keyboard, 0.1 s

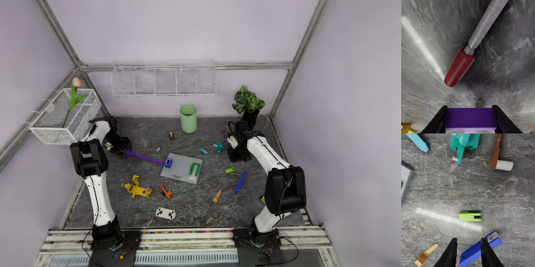R 172 764 457, -15 97 19, 96 9 28, 31. L -425 846 541, 25 97 -9, 25 2 97, 50. Camera 878, 0 77 63, 100 0 0

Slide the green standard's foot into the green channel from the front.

R> d12 r3 w4 k1 e1 x1 L> x11
